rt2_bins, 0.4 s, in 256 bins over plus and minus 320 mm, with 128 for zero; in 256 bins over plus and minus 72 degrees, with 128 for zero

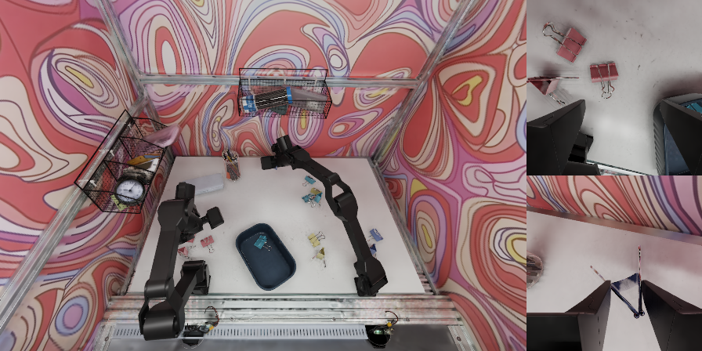R 552 25 88, 58 36 -73, 36 -92 -17, 25. L 146 296 145, 23 -10 -97, 41 -89 19, 70. Camera -206 81 883, 64 0 -76, 1 -100 1

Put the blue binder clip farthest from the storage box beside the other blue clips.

0 126 127 130 128 128 128 255 128 128 128 128 128 128 47
